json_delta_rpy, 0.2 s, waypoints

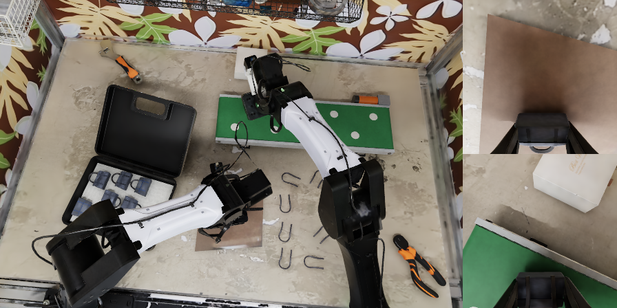R 538 -41 63, 45 22 -87, 44 -90 0, 44. L 235 20 23, 9 3 -100, 25 -97 -1, 44. Camera 62 -3 875, 37 2 -93, 8 -100 1

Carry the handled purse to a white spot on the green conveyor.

{"right": {"grip": 0.36}, "left": {"grip": 0.39}}
